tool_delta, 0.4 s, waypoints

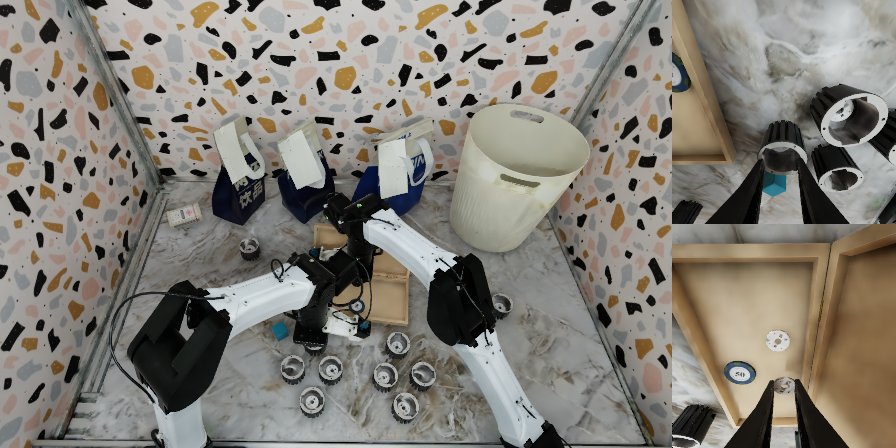R 64 829 501, 0 100 1, 13 -1 99, 23. L -32 818 351, 0 100 2, -13 2 -99, 35. Camera 868, 1 78 63, 100 -2 0

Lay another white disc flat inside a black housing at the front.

R468482460502498500489 L492497489500500500499
